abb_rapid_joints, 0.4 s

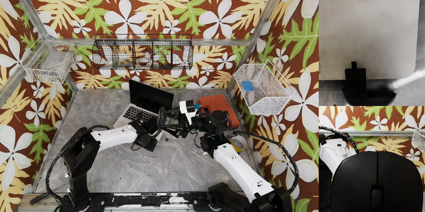R joints 19 63 44 41 -68 21, 213 -61 384, 4 99 13, 100 -4 0, 56. L joints -48 110 74 -40 -4 -23, 277 13 39, 21 -12 -97, -44 -90 2, 64. Camera -119 -42 885, 62 -1 -78, -1 -100 0
T_ROB_R: MoveAbsJ [18.9,62.6,43.7,41.3,-67.8,20.6], vmax, fine, tool0;
T_ROB_R: g_MoveTo 56.4;
T_ROB_L: MoveAbsJ [-48.3,110.4,74.1,-39.8,-4.2,-22.6], vmax, fine, tool0;
T_ROB_L: g_MoveTo 63.9;

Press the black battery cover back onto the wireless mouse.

T_ROB_R: g_MoveTo 15.1;
T_ROB_L: MoveAbsJ [-48.2,112.3,74.5,-40.1,-4.4,-22.6], vmax, fine, tool0;
